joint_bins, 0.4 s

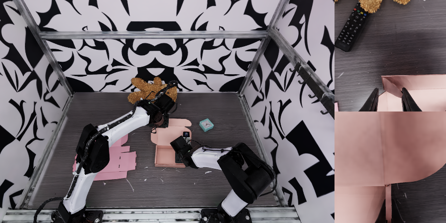R joints 37 93 38 -11 19 36, 289 -157 17, 50 -3 -87, -5 -100 1, 5. L joints -44 128 116 -54 -16 -35, 416 -26 125, 45 -5 -89, -8 -100 1, 35. Camera -120 -52 878, 63 -2 -78, -1 -100 1

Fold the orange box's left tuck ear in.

128 128 128 128 128 128 0 125 124 124 128 122 125 91
